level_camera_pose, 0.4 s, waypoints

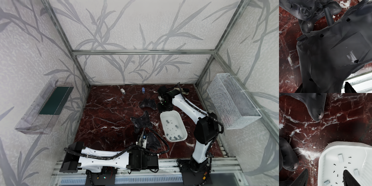R 184 779 441, -4 99 15, 98 1 22, 50. L 10 768 170, 10 83 55, 95 8 -29, 53. Camera 912, 0 79 62, 100 0 0
R546695360496599515598501522050 L502692293510583555595508471053

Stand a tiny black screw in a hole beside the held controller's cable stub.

R556696348496598518598500518040 L502686295525583550586505449012
